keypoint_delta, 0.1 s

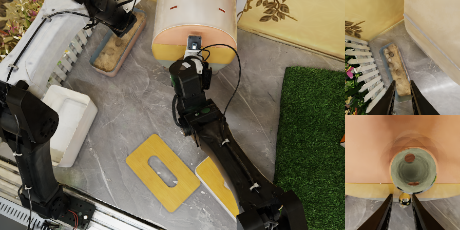R 49 611 351, 8 43 90, 100 -1 -9, 40. L -136 574 451, 16 89 42, 67 21 -71, 28. Camera 742, -1 96 29, 100 1 0

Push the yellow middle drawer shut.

R503496505505499500496498501 L494538539498497512479497504
